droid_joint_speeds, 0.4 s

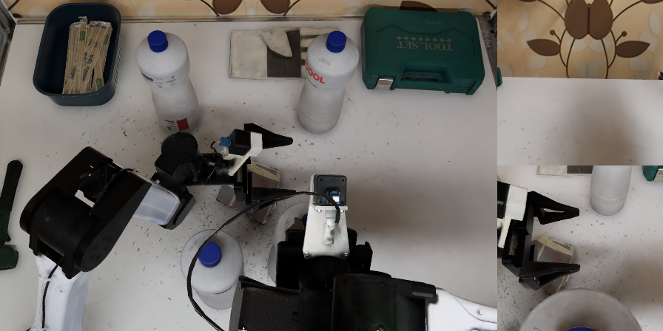R joints 82 81 86 -85 50 78, 162 -78 287, 77 2 -63, 0 -100 -3, 30. L joints -33 125 51 77 56 -3, 314 -60 132, 1 -100 4, -100 -1 2, 90. Camera -1 -2 854, 40 1 -92, 0 -100 -1

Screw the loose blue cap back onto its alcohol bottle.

[0.00, -0.02, -0.12, 0.10, 0.00, -0.01, 0.85, 0.00, 0.00, 0.00, 0.00, 0.00, 0.00, 0.00]
